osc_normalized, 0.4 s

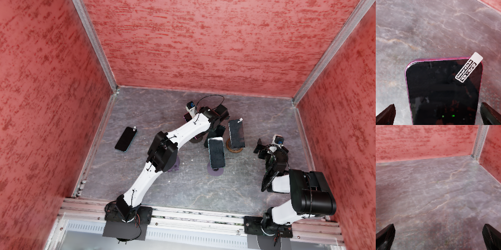R 368 -335 89, 95 -16 -27, -17 -99 -1, 95. L 442 55 109, 51 44 -74, 65 -76 0, 94. Camera -119 45 961, 54 3 -84, 8 -100 1

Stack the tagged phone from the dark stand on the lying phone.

[0.000, 0.000, 0.000, 0.000, 0.000, 0.000, -0.99, 0.043, 0.035, -0.085, 0.000, -0.001, 0.001, -1.00]
